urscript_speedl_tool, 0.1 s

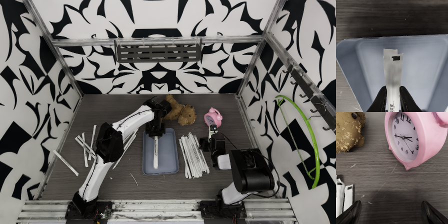R 234 863 496, 3 59 81, 100 -3 -1, 84. L -73 826 490, -3 100 -4, 100 3 3, 15. Camera 894, -1 78 63, 100 1 0

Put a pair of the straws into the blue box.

speedl(in_tool([0.000, 0.000, 0.000, 0.00, 0.00, 0.00]), a=5) # right
rq_move(0) # right
speedl(in_tool([-0.004, 0.026, 0.114, 0.00, 0.00, 0.00]), a=5) # left
rq_move(215) # left
